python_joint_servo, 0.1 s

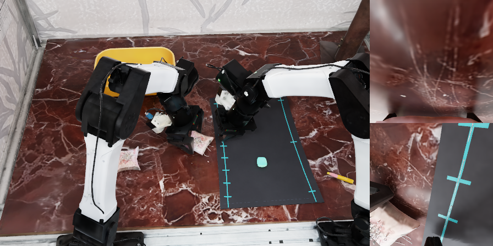R joints 40 114 76 -38 -14 32, 289 -8 26, 1 34 -94, 18 -93 -33, 1. L joints -29 115 74 -47 22 -97, 288 72 14, -15 -34 -93, 92 -40 0, 63. Camera -315 130 883, 61 -3 -79, -5 -100 0
right.servo_j([0.704, 1.989, 1.318, -0.670, -0.251, 0.551])
right.gripper.move(0.001)
left.servo_j([-0.504, 2.000, 1.295, -0.820, 0.381, -1.687])
left.gripper.move(0.063)

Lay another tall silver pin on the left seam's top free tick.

right.servo_j([0.696, 1.988, 1.301, -0.682, -0.264, 0.546])
right.gripper.move(0.000)
left.gripper.move(0.042)
